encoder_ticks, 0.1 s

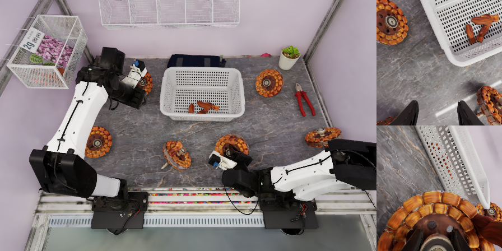R joints 84 73 12 14 60 -13, 171 -101 77, 90 24 -37, 44 -47 77, 31. L joints -8 77 79 -65 11 15, 305 229 230, 40 -25 -88, -45 -89 5, 44. Camera -189 42 872, 51 1 -86, 0 -100 -2
3002,2876,2187,2203,2731,1905,31,1958,2928,2941,1307,2174,2221,44

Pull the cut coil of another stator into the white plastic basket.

2996,2831,2243,2118,2773,1850,0,1953,3015,3044,1250,2286,2233,43
